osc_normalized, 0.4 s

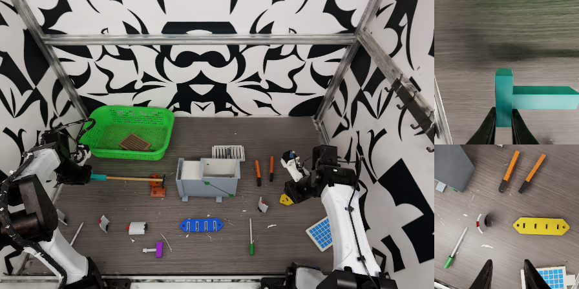R 261 -307 175, 38 17 -91, 42 -91 0, 32. L 352 427 69, 19 2 -98, -4 -100 -2, 15. Camera -108 -57 884, 62 -1 -79, -1 -100 1

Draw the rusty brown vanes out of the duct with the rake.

[0.000, 0.000, 0.000, 0.000, 0.000, 0.000, 0.29, -0.068, 0.010, -0.009, -0.024, 0.025, -0.012, 1.00]
